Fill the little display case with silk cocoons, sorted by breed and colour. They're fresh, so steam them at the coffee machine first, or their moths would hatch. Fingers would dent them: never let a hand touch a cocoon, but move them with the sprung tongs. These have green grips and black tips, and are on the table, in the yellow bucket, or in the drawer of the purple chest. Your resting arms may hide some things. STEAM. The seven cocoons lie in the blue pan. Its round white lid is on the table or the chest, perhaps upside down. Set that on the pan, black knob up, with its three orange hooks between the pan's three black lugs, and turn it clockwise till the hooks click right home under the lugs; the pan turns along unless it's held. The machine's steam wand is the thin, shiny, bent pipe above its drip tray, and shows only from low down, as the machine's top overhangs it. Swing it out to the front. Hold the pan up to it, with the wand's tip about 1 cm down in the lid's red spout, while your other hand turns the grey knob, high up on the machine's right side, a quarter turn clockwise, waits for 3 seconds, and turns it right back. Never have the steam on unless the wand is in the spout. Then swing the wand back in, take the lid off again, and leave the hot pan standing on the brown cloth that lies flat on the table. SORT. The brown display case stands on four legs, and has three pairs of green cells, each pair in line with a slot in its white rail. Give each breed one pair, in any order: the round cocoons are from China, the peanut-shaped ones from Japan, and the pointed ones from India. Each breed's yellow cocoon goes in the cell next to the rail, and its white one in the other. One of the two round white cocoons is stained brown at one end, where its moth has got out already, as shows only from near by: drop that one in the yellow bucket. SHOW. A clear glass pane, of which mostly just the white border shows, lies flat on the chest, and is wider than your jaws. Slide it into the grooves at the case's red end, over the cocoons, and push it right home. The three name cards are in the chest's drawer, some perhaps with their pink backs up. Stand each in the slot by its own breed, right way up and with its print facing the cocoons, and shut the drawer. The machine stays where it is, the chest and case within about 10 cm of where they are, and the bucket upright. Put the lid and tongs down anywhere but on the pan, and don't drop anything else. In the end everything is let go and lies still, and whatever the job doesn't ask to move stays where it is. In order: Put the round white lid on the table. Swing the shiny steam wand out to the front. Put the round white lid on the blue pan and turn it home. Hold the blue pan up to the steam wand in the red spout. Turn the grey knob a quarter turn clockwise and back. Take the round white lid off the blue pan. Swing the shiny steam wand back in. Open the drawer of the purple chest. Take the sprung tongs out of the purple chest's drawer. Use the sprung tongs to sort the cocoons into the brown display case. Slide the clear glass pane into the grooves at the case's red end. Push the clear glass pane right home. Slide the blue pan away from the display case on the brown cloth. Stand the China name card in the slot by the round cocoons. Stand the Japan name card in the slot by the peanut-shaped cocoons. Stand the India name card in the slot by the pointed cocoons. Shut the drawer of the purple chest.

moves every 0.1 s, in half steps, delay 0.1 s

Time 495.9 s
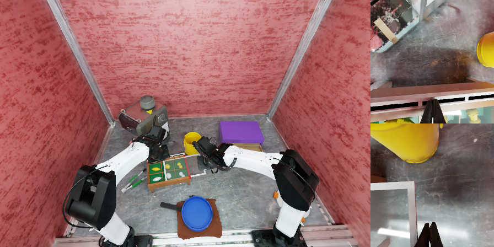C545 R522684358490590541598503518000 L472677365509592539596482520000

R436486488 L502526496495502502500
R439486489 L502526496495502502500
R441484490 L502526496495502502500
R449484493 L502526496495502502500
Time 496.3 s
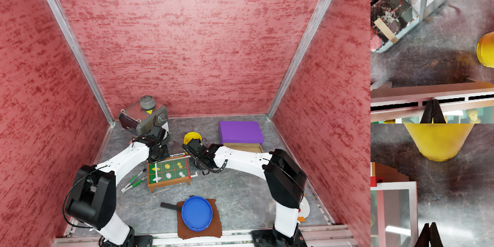C545 R512684356488591540598504519000 L472677365509592539596482520000

R459486493503500499500 L502526496495502502500
R471486496 L502526496495502502500
R476488496 L502526496495502502500
R472486499 L502526496495502502500
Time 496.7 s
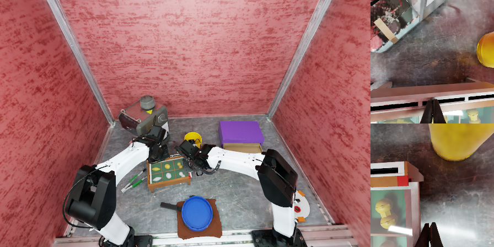C545 R507684355488591540598504519000 L472677365509592539596482520000

R467486497504500502500 L502526496495502502500
R475486498 L502526496495502502500
R479488498 L502526496495502502500
R496488500503496503500 L502526496495502502500
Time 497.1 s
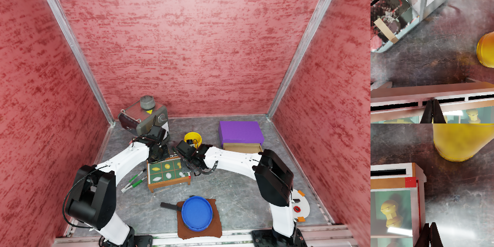C545 R505683355490591541598503518000 L472677365509592539596482520000

R509488504501494503500 L502526496495502502500
R525478502 L502526496495502502500
R538464503499496502500 L502526496495502502500
R537428505501498503500 L502526496493502501500
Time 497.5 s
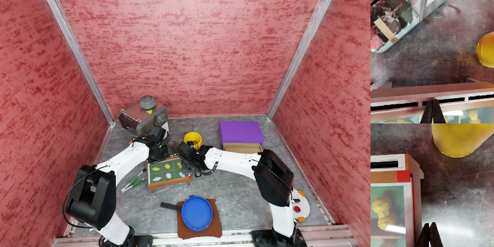C545 R507686354491592539598502520000 L472677365509592539596482520000

R535400509502500501500 L502526496495502502500
R525394508505498504500 L502526496495502502500
R512394514508498508500 L502526496495502502500
R509420508507498505500 L502526496493502501500
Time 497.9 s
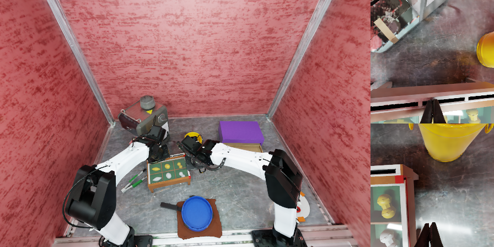C545 R511675356489591540598504519000 L472677365509592539596482520000

R508444506 L502526496495502502500
R510462502 L502526496495502502500
R510466502 L502526496495502502500
R507464503 L502526496495502502500
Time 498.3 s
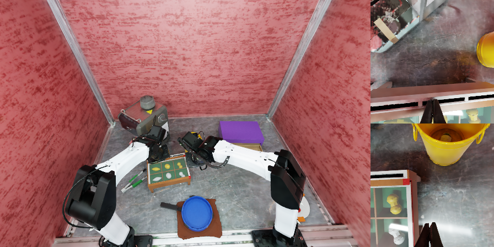C545 R511673356489591540598504519000 L472677365509592539596482520000

R507464505 L502526496495502502500
R504466506505500504500 L502526496495502502500
R502472505505500504500 L502526496495502502500
R501484503 L502526496495502502500
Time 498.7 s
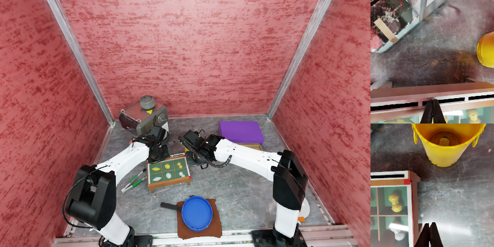C545 R512668356488590541598505520000 L472677365509592539596482520000

L502526496495502502500
R500504500 L502526496495502502500
R500504500 L502526496495502502500
R499504502 L502526496495502502500
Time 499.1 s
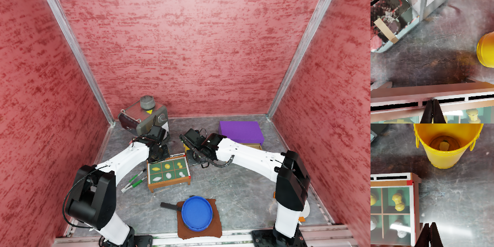C545 R512668356487590542598505520000 L472677365509592539596482520000

R499504502 L502526496495502502500
R499504502 L502526496495502502500
L502526496495502502500
L502526496493502501500
L502526496495502502500
L502526496495502502500
R518510510491520505540 L496500483488502503540
R537518520484542511540 L493474471482502506540
R567528536474570515540 L494444478486506507528
R588538542468590519523 L499418487493510506500
R601544543465600520515 L525424482504540506500
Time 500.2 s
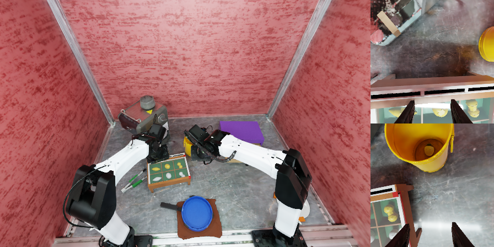C545 R521668363492592539599512492057 L472672363508594533597484520041

R604548536463602519500 L544448462505570509500
R603546529463602519500 L562474427504598511500
R600544521465602520500 L575480406504616511500
R601542513466602518500 L575482397508622508500
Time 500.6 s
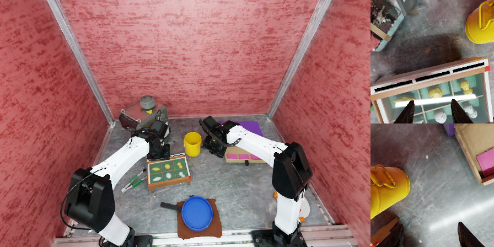C545 R539673372500596527580516442060 L477669356514594530598491484041

R602542507467604516500 L571482396509624504500
R600542501467604516500 L562486396510624502500
R599544497468602514500 L558488394513624501500
R593546490467594512500 L548494394514624502500
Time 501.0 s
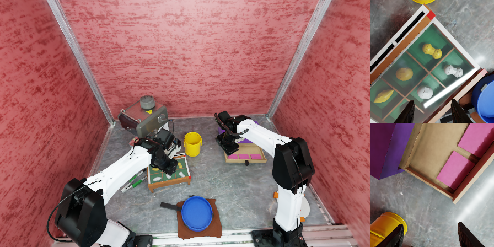C545 R557678377503599515538512408060 L486670341524595519573495432041

R587546485467586510500 L539500393514624502500
R564542482473564506500 L523516395514620504500
R546536479476546505500 L510530395510618507500
R520526478483526504500 L490544402506608511500
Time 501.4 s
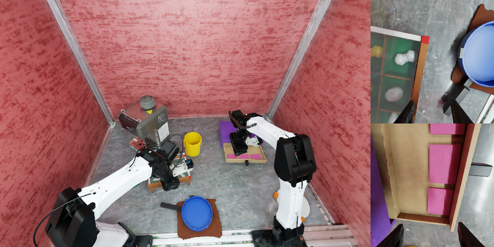C545 R571682379503600505502505400060 L489675325526596507525501403041

R506520476486514503500 L478550414504596515500
R499516478487508501500 L478538434502572512500
R499516478487506501500 L483526449501552507500
R499516478487504501500 L494504473504532502500
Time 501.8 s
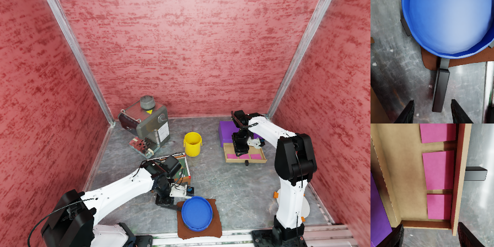C545 R572683379502600504497504400060 L484685313517599496487499401041

R499516478487504501500 L502492486503520497500
R499514482489502500500 L509486495504512495500
R499510487494502499500 L510484498502510494500
R499506491 L511484496503508493500
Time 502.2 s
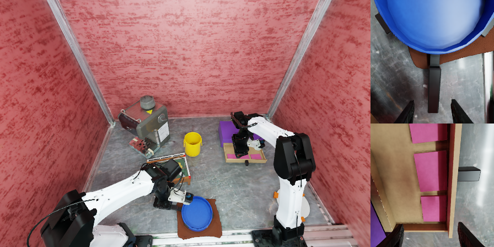C545 R572684377502600499496500400060 L483686312515599496481499402041

R501504494 L511484496503506493500
R500504496 L509486495502506494500
R500504496 L508490497
R500502496 L503494497
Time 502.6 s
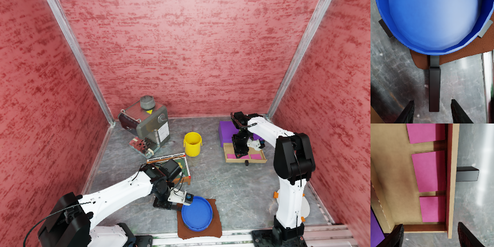C545 R572684377502600499495499400060 L484685312517599498478501402041

R502502496 L503496497
L504496500
L504494500
L504496502
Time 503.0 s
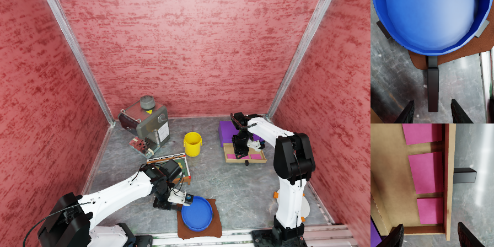C545 R572685376502600498495498400060 L484684311517599497477501403041

hold
hold
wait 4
L504520506502498496500
L509536510504498495500
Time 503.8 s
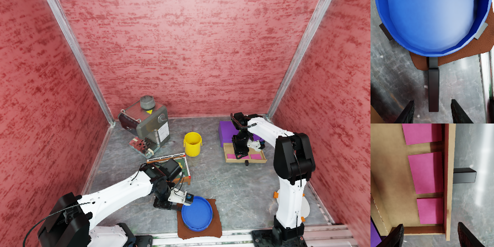C545 R572685376502600498495498400060 L484684311518598497477501403041

L509542510505498493500
L504546506
L503542503501500498500
L501540503
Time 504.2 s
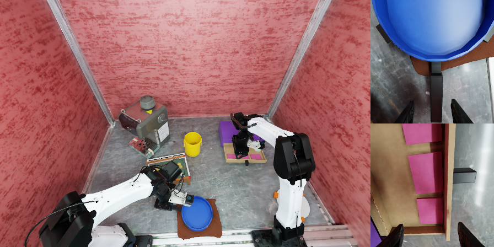C545 R572685376502600498495498400060 L485689312520598499477503403041

L499534502
L496530498
L493528495499498502500
L492530492497498503500
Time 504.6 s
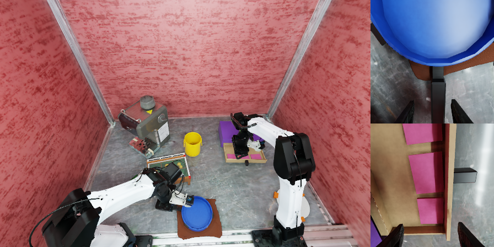C545 R572685376502600498495499400060 L485692312520598499477504403041

L489530491496498505500
L489530491496498505500
L491526492
L492520494
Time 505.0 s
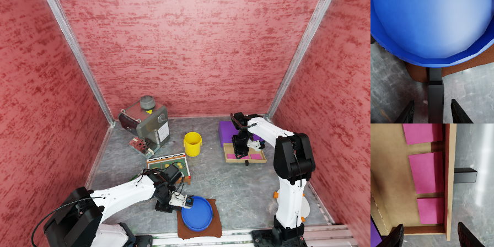C545 R572685376502600498495499400060 L485694311519598497477502403041

L493518495
L493516495
L493516495
L493516495
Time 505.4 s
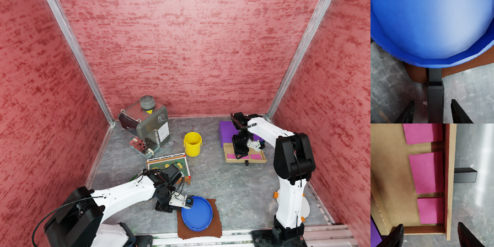C545 R572685376502600499495499400060 L485695312519598498477502403041

L493514495
L496508498
hold
hold
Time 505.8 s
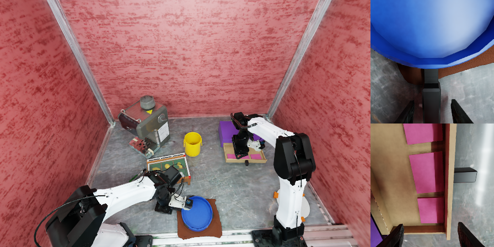C545 R572685376502600499495499400060 L484696311518598497477501403041

hold
L498500499499500502460
L498500499499500502460
L498500499499500502481
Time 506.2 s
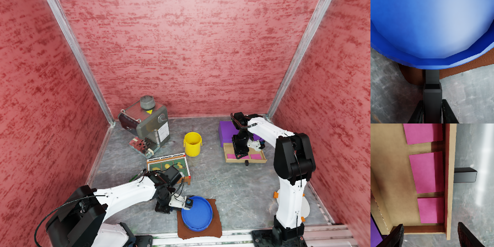C545 R572685376502600499495499400060 L484696311518598497478501403018

L498500499499500502483
L498500499499500502483
L498500499499500502483
L506500501499494502490
L515500500500486500490
L523498501500482500490
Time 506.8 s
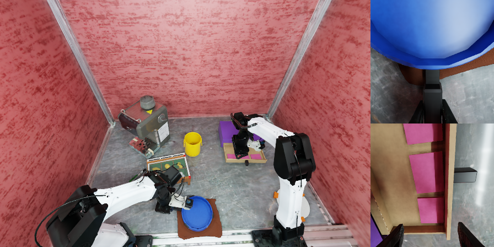C545 R572685376502600499495499400060 L485696311518598496480500402018

L526500500502482501490
L520500504502486501490
L515500504502488501490
L515500504502488501490
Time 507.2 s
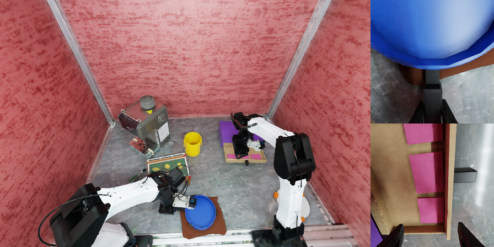C545 R572685376502600499495499400060 L488696310519598497486500401018

L517500505502488501490
L518500503502490501490
L519500502502494501490
L514500502
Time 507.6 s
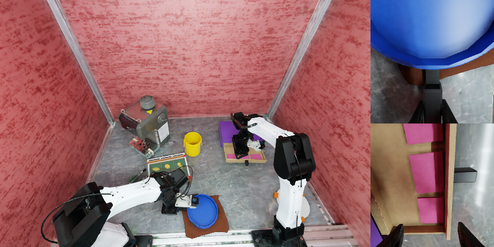C545 R572685376502600499495499400060 L490696310519598498490499401018

L510500502
L506500502
L503500503
L503500503
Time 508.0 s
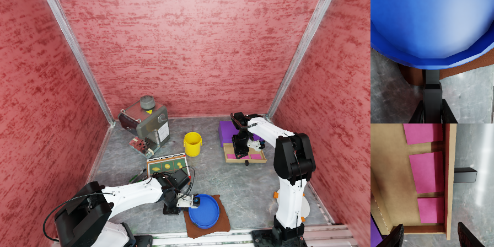C545 R572685376502600499495499400060 L491697309519598498491500400018

L503500503
L503500503
hold
hold
hold
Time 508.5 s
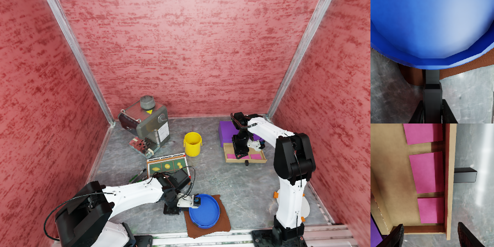C545 R572685376502600499495499400060 L492697310519598498491500400018

hold
R498518504502500501500 L499500502502500501523
R499534508504498502500 L499500502502500501523
R499544506 L500500500500500500519
R498542506 L502496501
R497538507 L494470493497500501500
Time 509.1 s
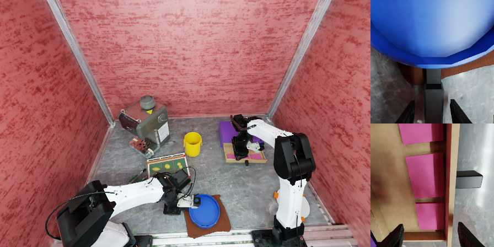C545 R572689376502600500495500400060 L491697310517599499491500400039

R498534506 L488450486494500504500
R498532506 L484436482493500506500
R498528504 L485444485493500506500
R498528499496498500500 L488454486496500505500
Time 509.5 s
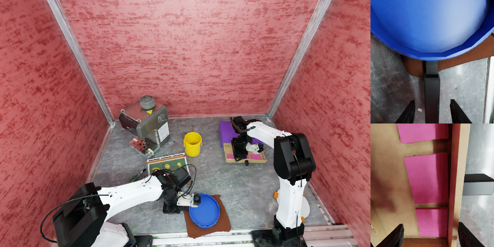C545 R572691377501600502496502400060 L491690309516599498491499400039

R499530497494498499500 L493464491497500501500
R501532494494498499500 L499464497
R501534494492498499500 L504466502502500494500
R501534494492498499500 L506468502502500494500
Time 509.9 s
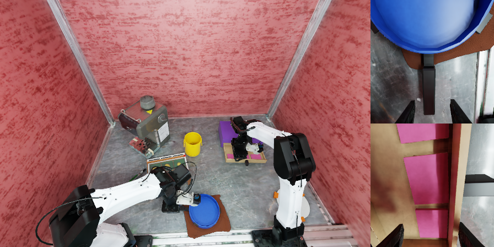C545 R572692377501600502496502400060 L490686309515599497491498400039

R500532496492498499500 L506470502502500494500
R501532494492498499500 L507470503502500494500
R501532494492498499500 L508470506505500493500
R501532494492498499500 L506472502505500493500
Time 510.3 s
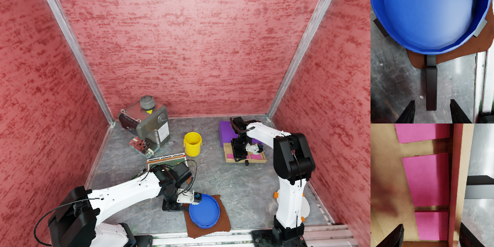C545 R572692377501600502496502400060 L491684310516599498491499400039

R501532494492498499500 L504478502502500494500
R501532494492498499500 L502482501
R501530494492498499500 L502484501
R501530494492498499500 L502486501
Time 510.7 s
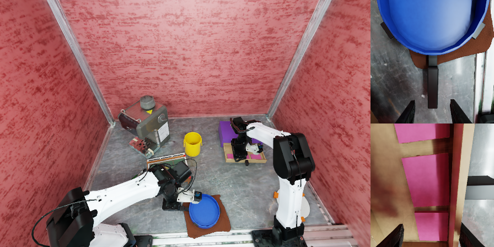C545 R572693377501600501496501400060 L491683310516599498491500400039

R501526494494498499500 L503486499
R500514496 L504488500
L503492499
L501496498
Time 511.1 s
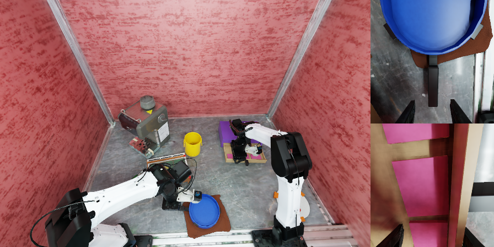C545 R572696376502600499496499400060 L492681310517598499491500400039

hold
hold
hold
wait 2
R499502497499500502473
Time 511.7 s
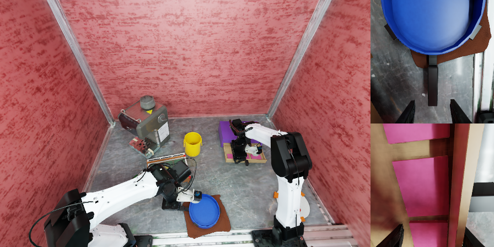C545 R572696376502600499496499400060 L492681310518598499491500400039

R499502497500500500473
R501500494497500501484
R499496493497502501487
R499498493497502501487
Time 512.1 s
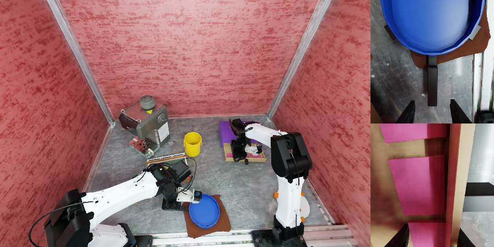C545 R572696377502600500497500400047 L492681310518598499491500400039

R499498493497502501487
R499498493
R499498493
R501498494
R501498494
R499498493
R499498493
R501498494
R501498494
R501498494
R501498494
R502498494
R502498494
R502498494
R502498496
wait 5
R501498498498500499515
R501498498498500499515
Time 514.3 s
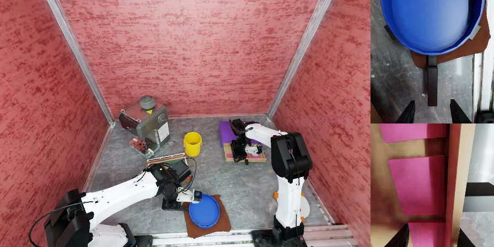C545 R572696376501600499497499400049 L492681310518598499491500400039

R500498500500500500512
R501498509
R502474501499498497500
R504450491495498496500
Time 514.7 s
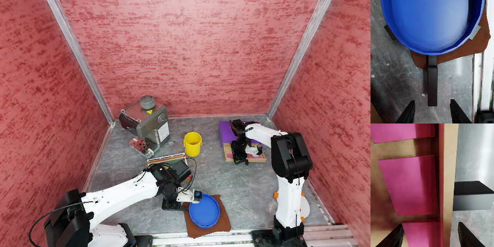C545 R572696374501600497496497400061 L492681310518598499491500400039

R501424503501498498500
R498404521511498500500
R502410527517476501500
R506420531522456501500
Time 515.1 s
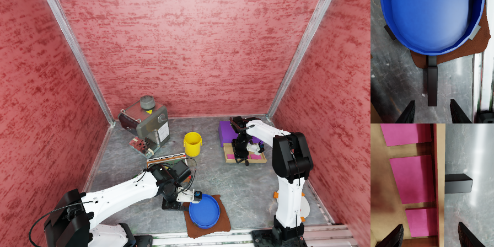C545 R572687373502600494497494400061 L492681310518598499491500400039

R514442543529422497500
R521456557539396495500
R528464562543384492500
R530470561544380488500
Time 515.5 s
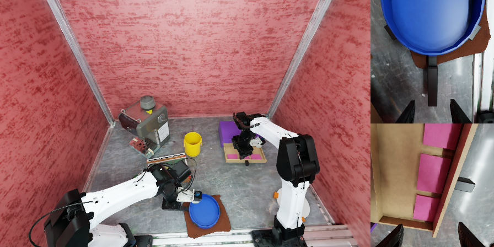C545 R574682374501600502535501406061 L492681310518598499491500400039

R531470564544382484500
R530472563545382480500
R531472559545382476500
R530472556544382473500
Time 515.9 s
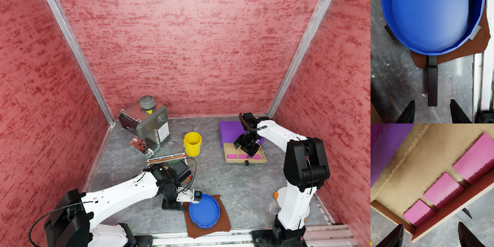C545 R579683375502599512578506438061 L492681310518598499491500400039

R530482546538390473500
R531492539533396473500
R526496531527420479500
R521494527524442484500
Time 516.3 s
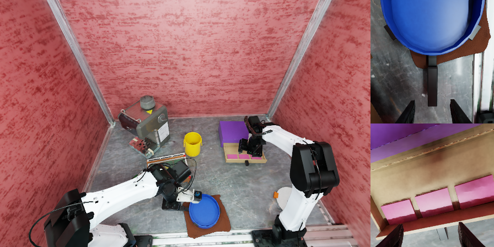C545 R584686372503598517598501481061 L492681310518598499491500400039

R512482538524464491500
R505474544527478494500
R503470549526486496500
R502470546525490498500
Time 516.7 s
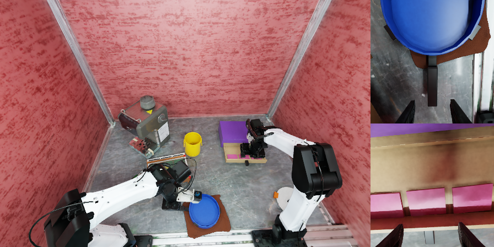C545 R586687371503598518600498494061 L492681310518598499491500400039

R501470544524492499500
R501470544524494499500
R500474539522496501500
R500482530515498500500
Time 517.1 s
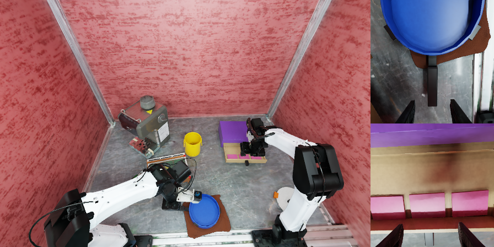C545 R586685374503597523600498496061 L492681310518598499491500400039

R499490522509500499500
R499496513
R499496506
R500498504
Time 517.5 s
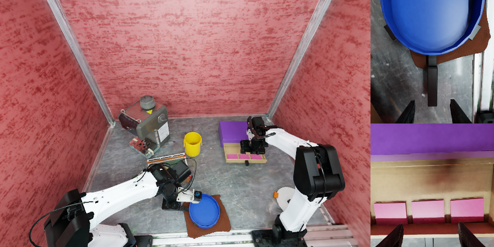C545 R586684376503596528600498497061 L492681310518598499491500400039

hold
hold
hold
hold
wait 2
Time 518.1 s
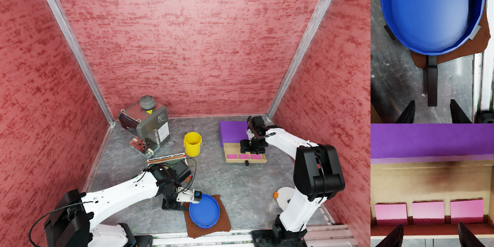C545 R586683377503596529600498497061 L492681310518598499491500400039

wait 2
R494518504502498501500
R490532509504496500500
R491532507
R490546498
R493552491
